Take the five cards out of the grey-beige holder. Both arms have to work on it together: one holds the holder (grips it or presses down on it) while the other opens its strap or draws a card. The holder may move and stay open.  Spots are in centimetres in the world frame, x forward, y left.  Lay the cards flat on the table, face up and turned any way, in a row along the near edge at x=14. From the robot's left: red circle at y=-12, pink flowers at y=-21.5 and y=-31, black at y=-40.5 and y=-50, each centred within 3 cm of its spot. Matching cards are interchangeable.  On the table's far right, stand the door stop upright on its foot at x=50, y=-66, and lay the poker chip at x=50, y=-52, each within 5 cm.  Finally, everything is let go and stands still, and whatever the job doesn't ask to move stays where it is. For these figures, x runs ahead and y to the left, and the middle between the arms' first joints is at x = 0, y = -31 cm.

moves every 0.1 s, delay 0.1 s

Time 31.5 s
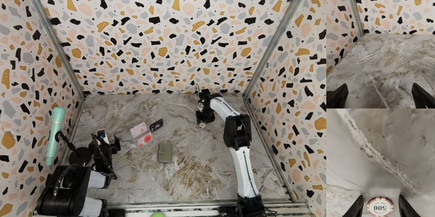C550 R562726412499600510599500512051 L424698369472526593596506527092

R500497498
R500497498
R500497498
R499497498
R499497498
R500497498
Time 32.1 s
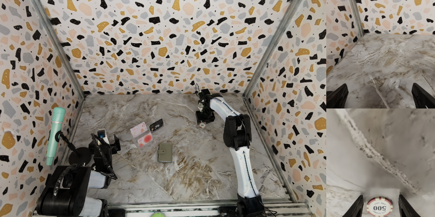C550 R562726412500600509599499512051 L424698369472526593596506527092

R500497499
R500497500
R500497500
R500489498
R500480496
R495469485
R491458476503501501500
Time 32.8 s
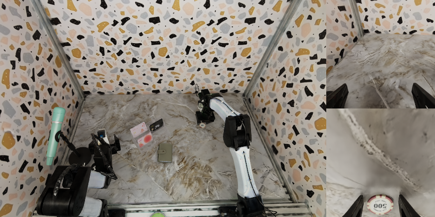C550 R562725411500600508599499512051 L424698369472526593596506527092

R478457461507502501510
R468460453511504501510
R459472451514505501514
R454480457517507502509
R453487462518508503513
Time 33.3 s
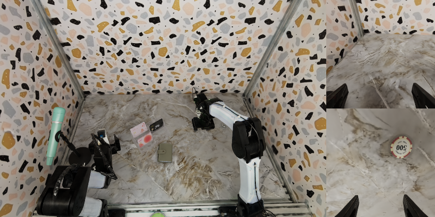C550 R552712388502599511599497512067 L424698369472526593596506527092

R453490464518510503508
R452491466519511504512
R451491466519512504509
R450493465518512504511
R450494466518513504507
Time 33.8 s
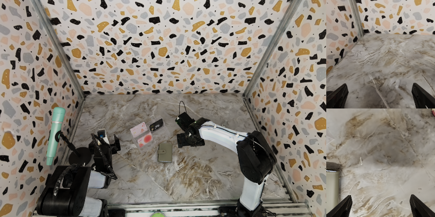C550 R532711365503596527600495508086 L424698369472526593596506527092

R451496467517513504500
R453498467517514504500
R458499474515513504500
R463503480513512503500
R468508492509511502500
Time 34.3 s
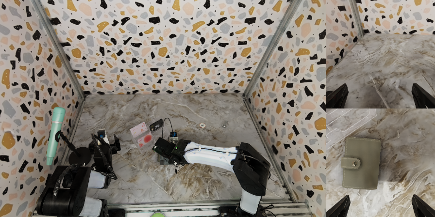C550 R512711346502591542600497502091 L424698369472526593596506527092

R473509498506509501500
R482510508504507500500
R489510514504505499500
R495508513503504499500
R498505510503503499500
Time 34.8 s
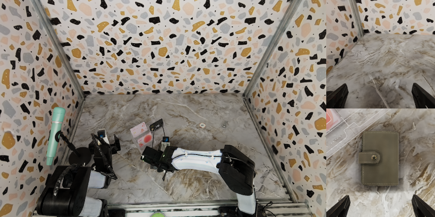C550 R503714344503589546600498496091 L424698369472526593596506527092

R498502509503502500500
R498502509503502500500
R498502509503502500500
R498502509503502500500
R498502508
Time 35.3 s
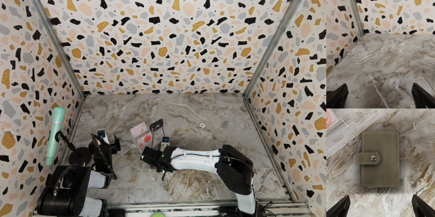C550 R503715345504588546600498495091 L424698369472526593596506527092

R498501506
R499500504
R499499502
hold
hold
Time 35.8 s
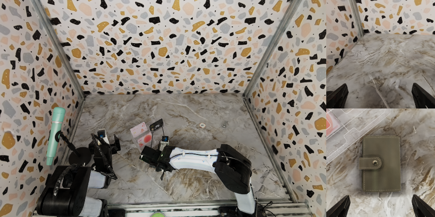C550 R502715346505587548600498494091 L424698369472526593596506527092

hold
R500507505
R500514510
R500519513
R500520512
R500518509
R500516506
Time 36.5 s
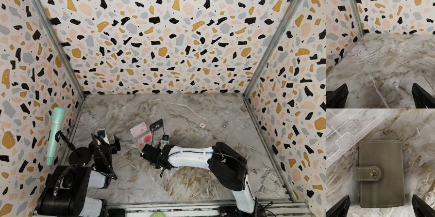C550 R502720351505587549600499491091 L424698369472526593596506527092

R501515503499497499500
R503515501498497498500
R504512499498497498495
R504510497498498498495
R504508496498498498494
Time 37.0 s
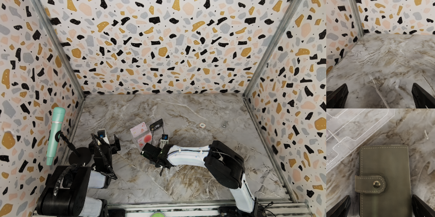C550 R501723354505587549600500491088 L424698369472526593596506527092

R503507495498498498494
R503507495498498498494
R503507495498498498494
R503506495498498499494
R502505496498498499494
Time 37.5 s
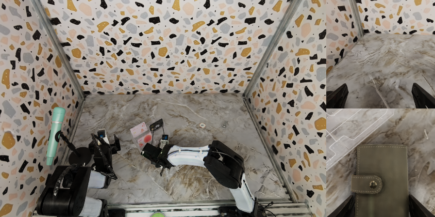C550 R502724354505587549600499492078 L424698369472526593596506527092

R502504496498498499494
R502504496498499499495
R502504496498499499507
R502504496
R502504496
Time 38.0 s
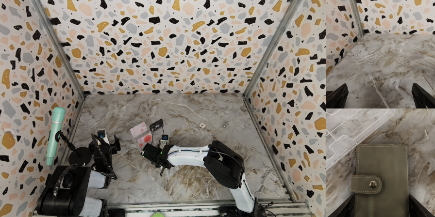C550 R502724354505587549600499492077 L424698369472526593596506527092

R502504496
R502504496
R502504496
R502504496
R502504496
R502504496
R502504496
R502504496
R502504496
R502504496
R502504496
R505500496498496500500
R509495496498493499500
R516494495498481499500
R520491496498472499500
R524491497497465499500
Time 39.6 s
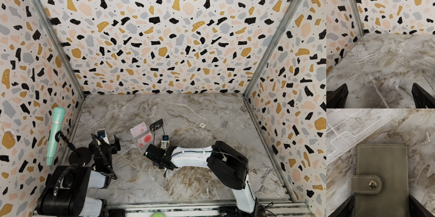C550 R504724353499587550600499503077 L424698369472526593596506527092

R521491499498461499500
R515491500500457500500
R513493498501455501500
R510495497501457501500
R509497496501458501500
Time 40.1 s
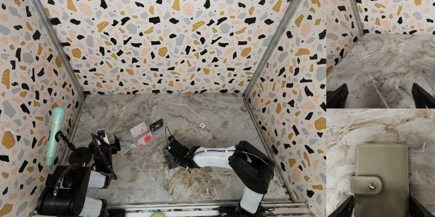C550 R516724353479588542589499545077 L424698369472526593596506527092

R504500495501467500500
R501503494500474500500
R499503493500483500500
R500503493499489499500
R502503492498494498514
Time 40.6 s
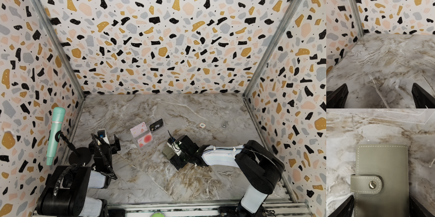C550 R518724354465587535571500571077 L424698369472526593596506527092

R503503493498496498513
R502502494498498498507
R499498498
R499498498
R499498498
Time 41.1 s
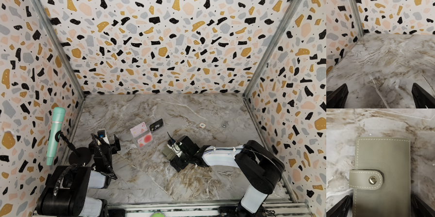C550 R519725353466588534568499573090 L424698369472526593596506527092

R499498498
R499498499
hold
R499498500
R499498501
R499498502
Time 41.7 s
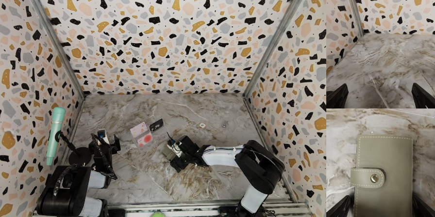C550 R519725352466588532568499574090 L424698369472526593596506527092

R500498502
R499498502
R499498501
R499498501
R499498501
R500498502
R500498502
R499496502502500503500 L505498489498504500500
R498494501504500504500 L511497479495508501500
R498492501506500506500 L525498464491515502490
R497489502508500509500 L538506455486521503490
R496486505510500511500 L555522451478526504488
R494483507512500513500 L564538450471528505493
